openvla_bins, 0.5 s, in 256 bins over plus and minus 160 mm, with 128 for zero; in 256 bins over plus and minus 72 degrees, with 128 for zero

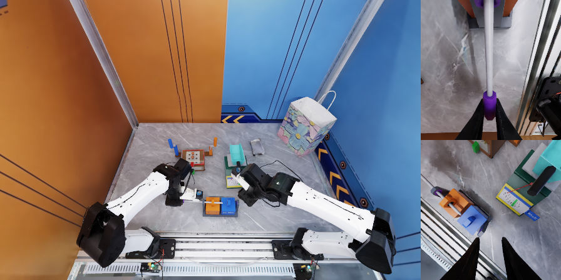R 142 229 753, -28 35 90, 75 -51 43, 36. L -146 274 794, 1 64 77, -5 77 -64, 16. Camera 879, 0 -64 -76

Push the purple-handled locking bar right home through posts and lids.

128 128 128 128 128 128 99 160 128 128 128 128 128 0
